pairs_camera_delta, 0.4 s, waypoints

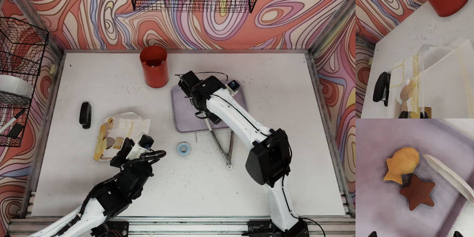R 146 -34 900, 39 10 92, 60 73 -33, 65. L -164 77 800, -18 -70 69, 77 34 55, 12. Camera 906, 0 -39 -92

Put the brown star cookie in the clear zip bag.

R: position x=+20 y=+1 z=+27 rotation rx=-0.3 ry=-0.2 rz=+0.0 grip=+1 | L: position x=+1 y=+1 z=+2 rotation rx=+0.1 ry=+0.0 rz=+0.2 grip=-12
